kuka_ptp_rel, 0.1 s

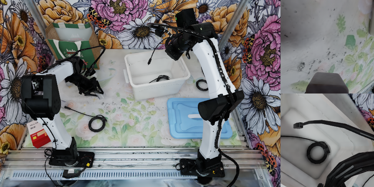R joints 21 117 140 -78 -2 -38, 440 -120 307, 52 25 -82, 77 -55 33, 16. L joints 4 105 73 -60 35 -2, 326 229 84, 1 -58 -82, 10 -81 58, 34. Camera -162 -7 844, 55 2 -83, 6 -100 2

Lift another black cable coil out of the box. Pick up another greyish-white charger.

R: PTP_REL {A1 -0.05, A2 -0.02, A3 0.16, A4 -0.17, A5 -0.07, A6 -0.02}
R: GRIP(0.0)
L: PTP_REL {A1 1.02, A2 0.22, A3 -0.49, A4 -1.21, A5 1.75, A6 -1.40}
L: GRIP(0.0)
